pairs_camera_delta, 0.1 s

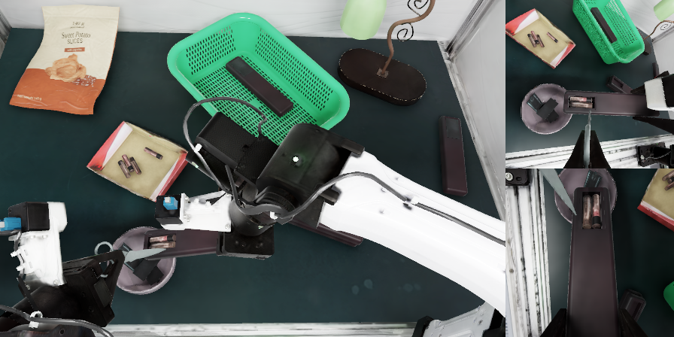R -34 95 559, -34 41 85, -1 -90 43, 47. L -177 118 484, 32 -32 89, 89 -23 -40, 4. Camera 728, 5 -47 -88

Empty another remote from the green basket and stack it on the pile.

R: position x=+3 y=-2 z=+0 rotation rx=-1.6 ry=+1.8 rz=-0.5 grip=-47 | L: position x=-1 y=-31 z=-25 rotation rx=+3.1 ry=+1.7 rz=-1.6 grip=-4
